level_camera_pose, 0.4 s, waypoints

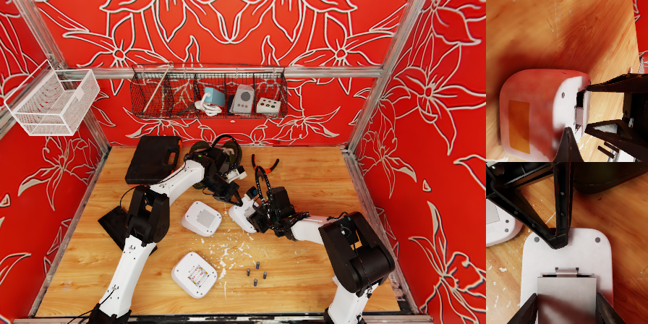R 43 824 478, -51 69 51, 70 0 71, 53. L -10 808 516, 68 69 -22, 54 -69 -49, 0. Camera 873, 0 75 67, 100 0 0
R511706370449569551570500571053 L497702379568569478554431451000

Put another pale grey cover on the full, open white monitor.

R511706369449570550571501571070 L495707379564574478559435452000
